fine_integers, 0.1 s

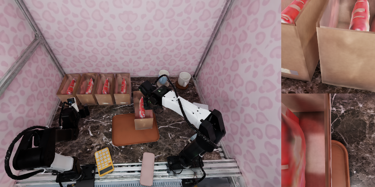R 303 -140 179, 39 -1 -92, -2 -100 0, 4. L 380 330 112, 93 10 -36, 11 -99 1, 94. Camera -137 -26 881, 61 -7 -79, -10 -100 1
30342,-14014,17885,30724,-361,6294,357,37968,32969,11233,-25372,-1527,-17491,9427

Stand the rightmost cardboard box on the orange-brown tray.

27746,-13899,19777,30779,-780,7343,256,37975,32973,11250,-25366,-1529,-17497,9437
